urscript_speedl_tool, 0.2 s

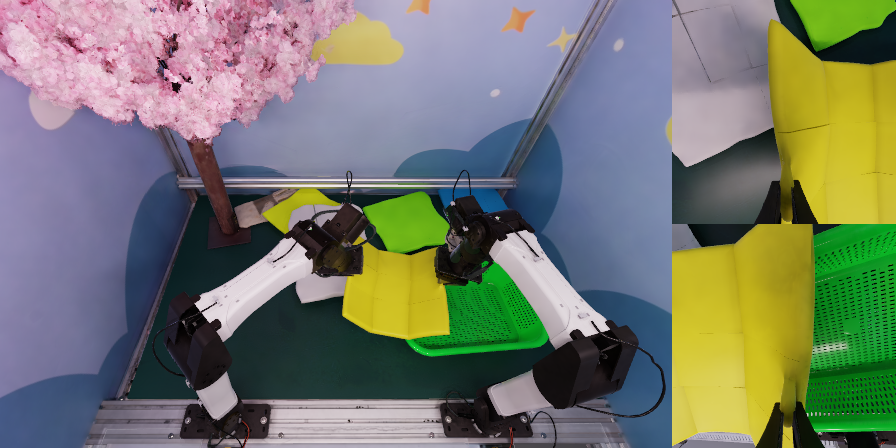R 267 683 389, -14 98 10, 96 16 -20, 9. L 36 673 422, 28 89 37, 96 -24 -15, 9. Camera 879, 1 77 64, 100 -1 0

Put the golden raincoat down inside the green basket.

speedl(in_tool([0.068, 0.276, -0.041, 0.07, -0.05, -0.31]), a=5) # right
rq_move(255) # right
speedl(in_tool([-0.038, 0.268, 0.077, -0.14, 0.11, -0.34]), a=5) # left
rq_move(255) # left
